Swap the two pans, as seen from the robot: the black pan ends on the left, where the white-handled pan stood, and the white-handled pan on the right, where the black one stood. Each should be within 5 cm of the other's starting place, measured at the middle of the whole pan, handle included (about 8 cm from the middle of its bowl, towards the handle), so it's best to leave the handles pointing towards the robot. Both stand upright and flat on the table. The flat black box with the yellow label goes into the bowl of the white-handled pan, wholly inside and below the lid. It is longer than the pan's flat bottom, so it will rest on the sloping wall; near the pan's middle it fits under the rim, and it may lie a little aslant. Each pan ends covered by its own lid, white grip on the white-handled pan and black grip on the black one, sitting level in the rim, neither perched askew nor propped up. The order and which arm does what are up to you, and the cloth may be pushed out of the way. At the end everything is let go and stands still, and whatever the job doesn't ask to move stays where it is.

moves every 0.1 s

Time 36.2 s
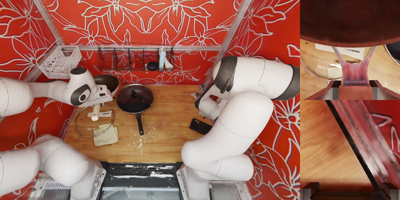C552 R611710367500600501587501451078e576563323 L415664367500600503596500530029e390553266

R501524499
R503518500
R503513501
R504509503
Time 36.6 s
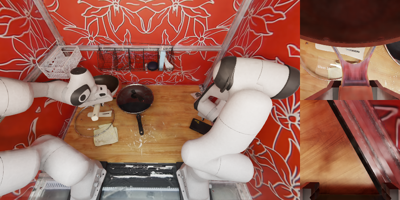C552 R611714366500600500587500451078e578565326 L415664367500600503596500530029e390553266

R503508504
R503507504
R503507503
R503507502
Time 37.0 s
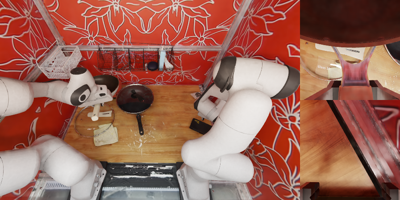C552 R611714366500600500587500451078e578566327 L415664367500600503596500530029e390553266

R503506502
R502504501
R501502501
hold
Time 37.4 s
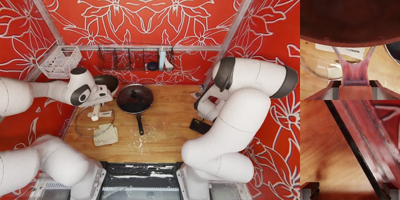C552 R612716367500600500587500451078e579567328 L415664367500600503596500530029e390553266

hold
R499498500
R499498499
R499498499
R499498499
R499498499
R499498499
R499498499
R496497493500501500500
R493496487500502500500
R490495477500508500500
R487495469500514500500
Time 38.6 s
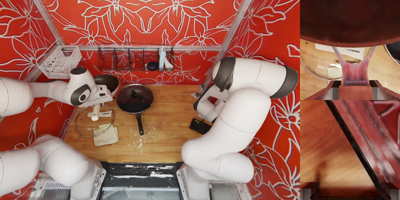C552 R611716364500600500585500448078e579567328 L415664367500600503596500530029e390553266

R485495464500519500500
R483495461500522500500
R479495460500522500500
R476496460500521501500
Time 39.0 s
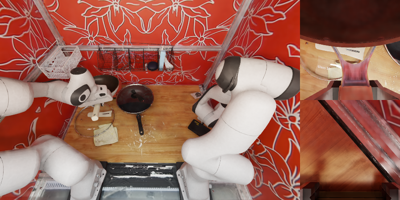C552 R607716354500600500574500433078e580565325 L415664367500600503596500530029e390553266

R477496466500518501500
R480496472500514501500
R487495482500510500500
R492496489500506500500
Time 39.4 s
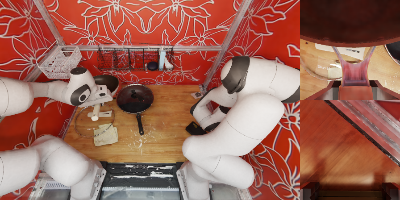C552 R602716347500600500565501424078e582564322 L415664367500600503596500530029e390553266

R495496494500504500500
R496497496500503500500
R496497497499503500500
R496498497499503500500
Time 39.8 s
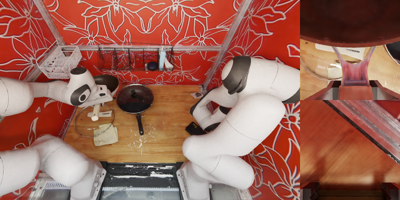C552 R602716347500600500564500423078e582564321 L415664367500600503596500530029e390553266

R496498497
R497498498
R498499499
hold
